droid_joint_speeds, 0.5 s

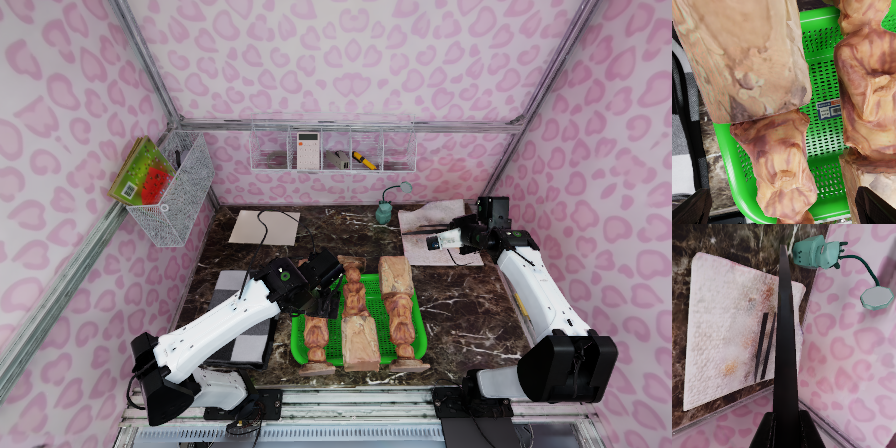R joints -2 81 75 -39 -8 -104, 400 -290 238, 70 12 -70, 67 23 71, 15. L joints -52 77 79 -76 -10 -42, 187 109 209, 28 -10 -95, -15 -99 6, 91. Camera -119 52 889, 65 0 -76, -1 -100 -1

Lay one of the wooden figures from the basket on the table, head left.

[-0.08, -0.10, -0.08, 0.08, -0.05, -0.14, 1.00, -0.14, -0.02, -0.10, 0.00, -0.04, -0.32, 0.00]
